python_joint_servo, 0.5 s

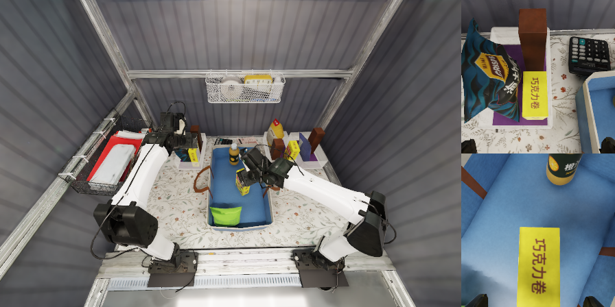R joints 47 95 83 -46 13 18, 311 -17 197, 50 24 -83, 43 -90 -1, 67. L joints -6 95 96 -46 -4 -2, 459 269 281, 71 -2 -71, -3 -100 0, 88. Camera -50 61 797, 63 -1 -77, -2 -100 -1
right.servo_j([0.820, 1.653, 1.456, -0.804, 0.221, 0.321])
right.gripper.move(0.067)
left.servo_j([-0.102, 1.653, 1.677, -0.803, -0.063, -0.033])
left.gripper.move(0.088)

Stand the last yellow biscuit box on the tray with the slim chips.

right.servo_j([0.826, 1.653, 1.437, -0.802, 0.224, 0.323])
left.gripper.move(0.089)
